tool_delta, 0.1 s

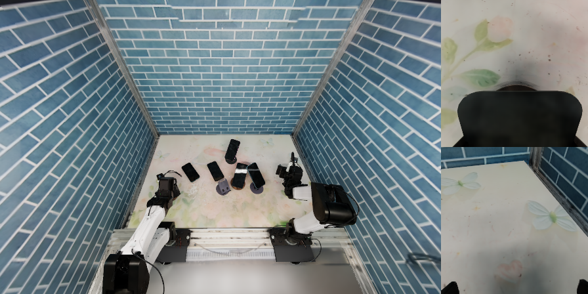R 434 789 490, 30 42 86, 95 -6 -30, 93. L -302 801 341, -30 77 57, 88 -1 47, 68. Camera 871, 0 77 64, 100 0 0

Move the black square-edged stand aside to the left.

R500500500500500500500 L508509503495505500486
